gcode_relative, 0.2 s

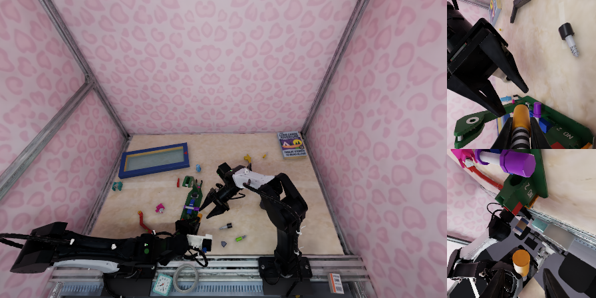R 183 10 119, -52 75 -42, -48 -66 -58, 41. L 144 40 123, 75 -48 -46, -50 5 -86, 19. Camera -114 -80 884, 64 1 -77, 0 -100 -2

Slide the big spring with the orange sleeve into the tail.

T1 G91 G1 X-1.8 Y3.2 Z-1.8 A0.0 B0.0 C0.0 S42.2
T2 G91 G1 X0.0 Y0.0 Z0.0 A0.0 B0.0 C0.0 S0.0
